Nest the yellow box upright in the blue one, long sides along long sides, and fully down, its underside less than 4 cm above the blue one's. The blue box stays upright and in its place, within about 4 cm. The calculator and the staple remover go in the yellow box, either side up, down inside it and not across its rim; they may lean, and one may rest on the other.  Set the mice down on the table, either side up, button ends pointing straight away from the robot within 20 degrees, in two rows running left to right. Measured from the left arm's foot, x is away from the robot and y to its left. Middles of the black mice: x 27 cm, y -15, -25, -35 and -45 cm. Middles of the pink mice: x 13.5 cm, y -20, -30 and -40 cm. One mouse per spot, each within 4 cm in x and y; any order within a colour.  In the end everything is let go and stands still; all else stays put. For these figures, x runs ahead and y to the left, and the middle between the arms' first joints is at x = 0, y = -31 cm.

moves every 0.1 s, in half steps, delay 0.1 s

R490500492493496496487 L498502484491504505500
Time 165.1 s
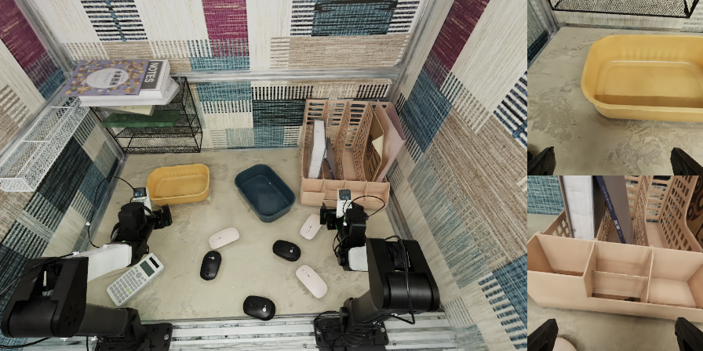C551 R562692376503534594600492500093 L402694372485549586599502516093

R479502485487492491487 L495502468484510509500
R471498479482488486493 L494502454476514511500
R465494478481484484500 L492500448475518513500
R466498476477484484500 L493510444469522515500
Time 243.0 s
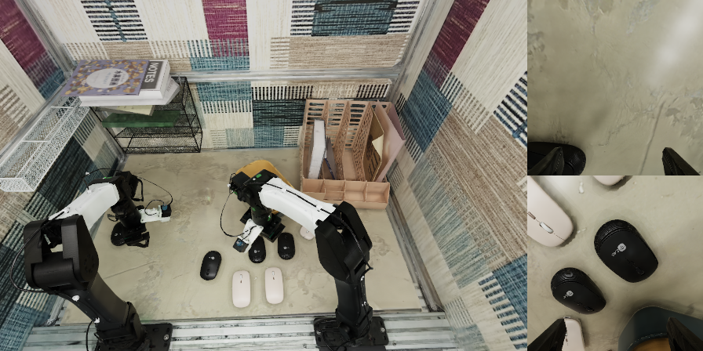C551 R495691344502600498419503559080 L395700348502600493545493411080

R418506473503474503500 L431502529506462507500
R415506476504474505500 L431500529506462507500
R413508472503472503500 L432500531506462507500
R413508470503470503500 L432500531506462507500
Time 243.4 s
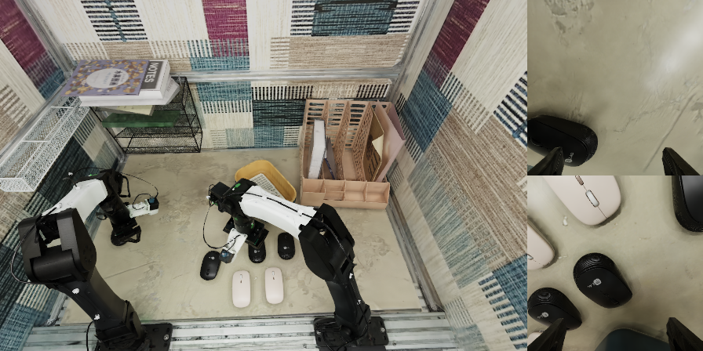C551 R483694340502600498412502548080 L386700351502600495560495420080

R410508469503468503500 L433502529506462507500
R437504476502476501500 L450502522504470505500
R441504475500476500500 L448502521504470505500
R445504474500476500500 L446500523504470505500
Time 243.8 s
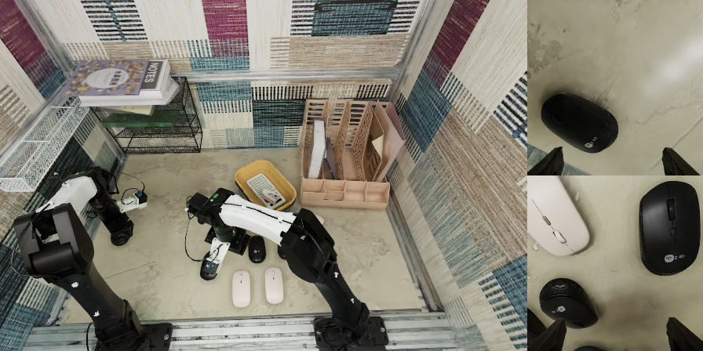C551 R470697335500600499406501535080 L377700355502600497572497431080

R439504473500476500500 L442500522503468503500
R450504470499478498500 L449502518503470503500
R462502473499480498500 L467504509501462502500
R471500479499484498500 L485504504501454502500
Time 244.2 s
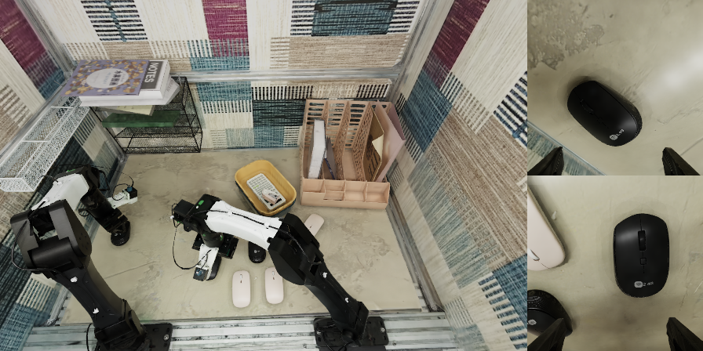C551 R460699332500600500403500526080 L370700358501600499581499441080

R476498482499486498500 L491502505501450502500
R479498483499488498500 L491502505501452502500
R481498484499488498500 L491502505501456502500
R483498484499488498500 L491502505501458502500
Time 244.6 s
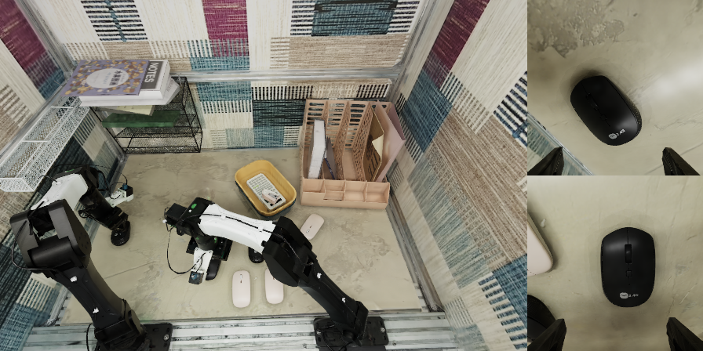C551 R457699331499600500402500521080 L370700358501600499591499458080

R483498484499488498500 L491502507501460502500
R483498484499488498500 L491502507501460502500
R488498485499490498500 L491502507501468502500
R492496488499492498500 L491502507501432502500
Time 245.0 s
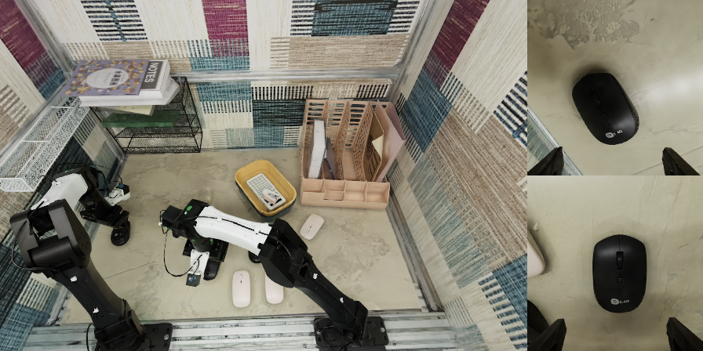C551 R454700329499600500401499517080 L370700358501600498596499473080

R497496488499494498500 L491502507501394502500
R497494490 L491502507501406504500
R498496492 L491502507501436504500
R497496490 L491502507503464503500
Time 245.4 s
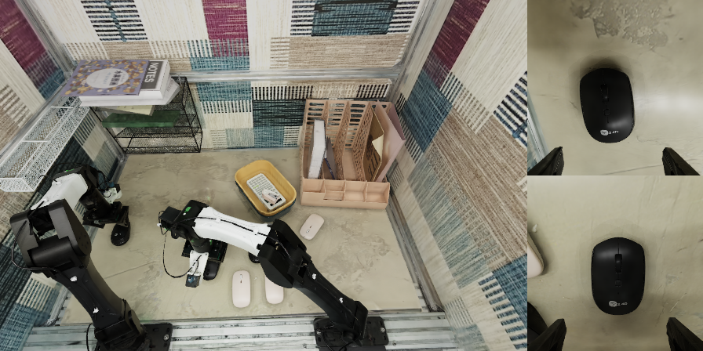C551 R454700329500600500401500516080 L370700358501600498600499509080

R498496492 L491502507502480501500
R498498494 L491502507502488501500
L491502507501490502500
L491502507501494502500
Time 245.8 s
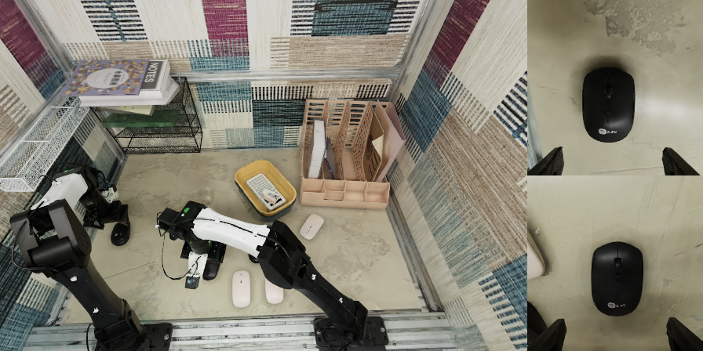C551 R453699328500600499401500514080 L370700358501600498598500518080

L491502505
L494502502
L496500501
hold
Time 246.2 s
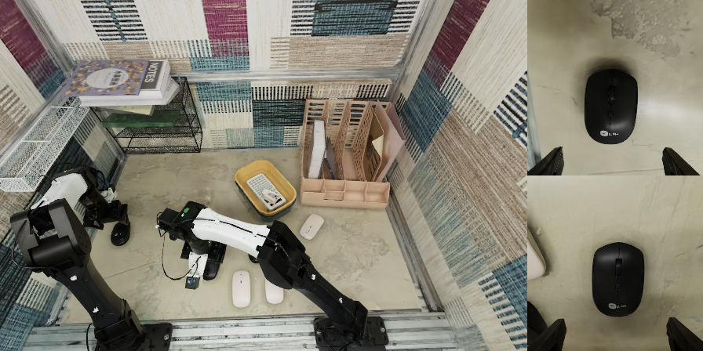C551 R453700328500600499401500514080 L370700359501600498598500521080

hold
hold
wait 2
R497530503500504500500
R495560504500506500500
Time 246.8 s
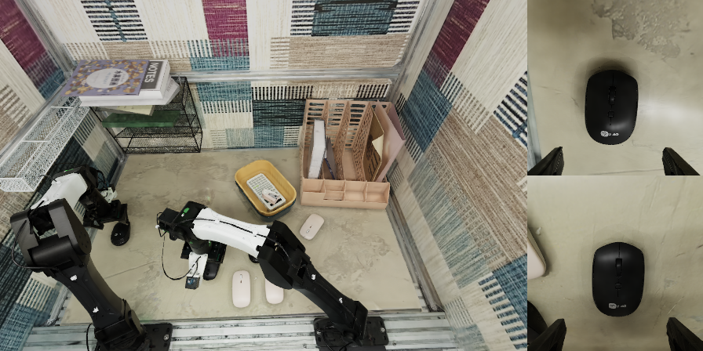C551 R453700328500600499401500514080 L369700359501600498598500521080

R497560503500506500500
R497572503500506500500 L497530505502506501500
R493572506501506502500 L496560507502510501500
R491554507503506503500 L497560505500510500500
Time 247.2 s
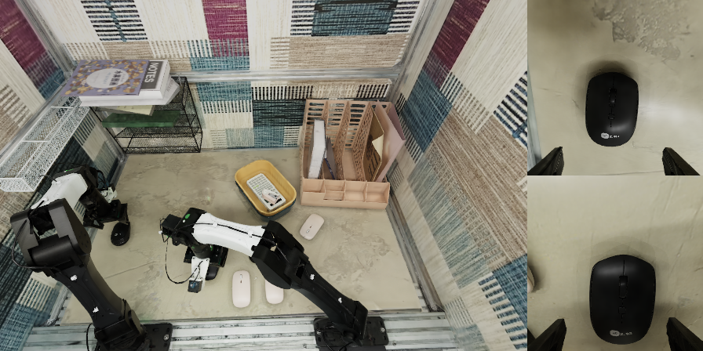C551 R454708327502600499401502514080 L369701360500600499598500520080

R491538507501504504500 L499572498498508499500
R493520506501504504500 L500574500500506500500
R495510504501504504500 L501556498
R499508502 L501540498
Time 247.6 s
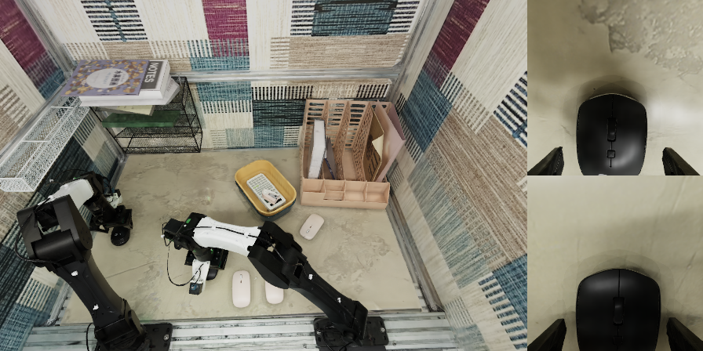C551 R453713328501600499401502515080 L369711360501600498598500518080

R502508501 L500518500
R502506499 L501508498
R502504501 L504508493
L506506490
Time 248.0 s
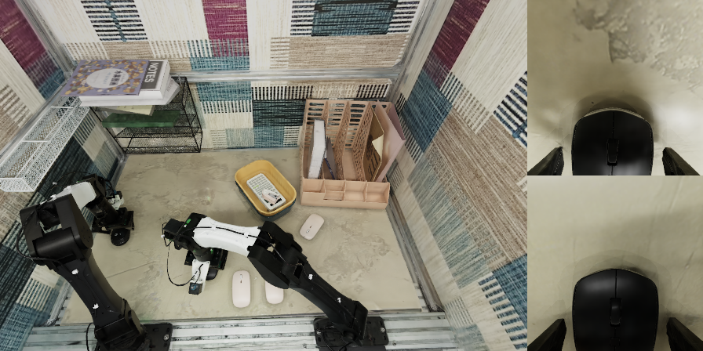C551 R453714328501600499401501515080 L368714361500600500598500517080

L505506488
L506502490
R502500499500502500460 L503500495498502501460
R502500499500502500460 L501496498500502500460
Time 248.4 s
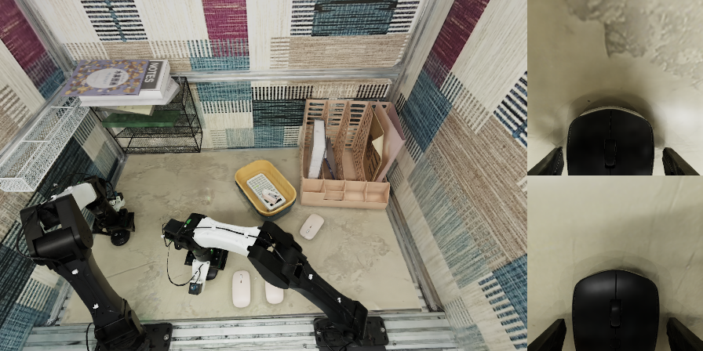C551 R453714328501600499401501516071 L369715360500600499599500517070

R502500499500502500460 L501496498500500500460
R500500500501502502460 L501496498500500500460
R500498500501500502460 L502496499500500500460
R500498500501500502460 L501496498500500500460
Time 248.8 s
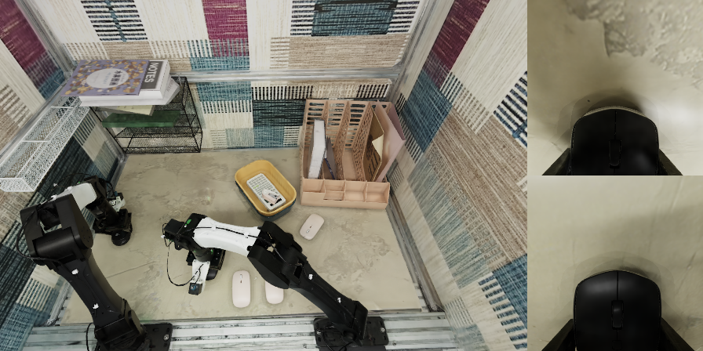C551 R453714328501600499401501516060 L369715360500600499599500516060

R500474500 L501474498
R500450500 L501452498
R500420500 L500420500
R498390501 L498388507
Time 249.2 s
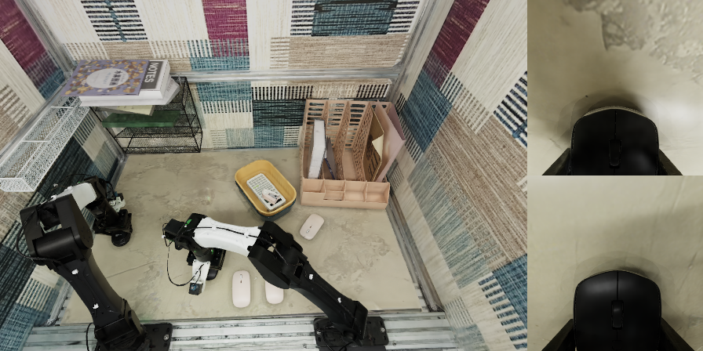C551 R453713328501600499401502517060 L369714359501600497599499516060

R498406501 L495400512507500502490
R507438496 L498430507505500503490
R515468494 L503466495
R513474494 L502482493
